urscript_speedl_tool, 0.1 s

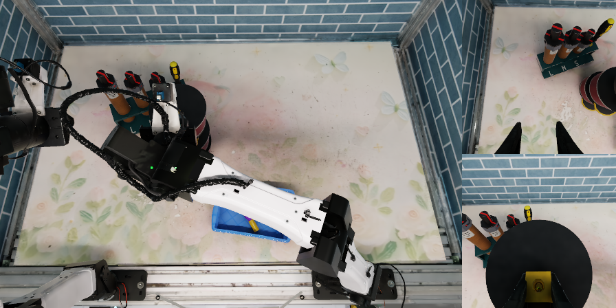R -122 581 316, -1 50 87, 100 0 1, 22. L -344 552 290, -2 82 57, 100 -1 5, 38. Camera 845, -1 93 37, 100 1 0

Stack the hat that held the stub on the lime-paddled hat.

speedl(in_tool([-0.045, -0.007, 0.019, 0.00, 0.00, 0.00]), a=5) # right
rq_move(225) # right
speedl(in_tool([0.000, 0.000, 0.000, 0.00, 0.00, 0.00]), a=5) # left
rq_move(153) # left
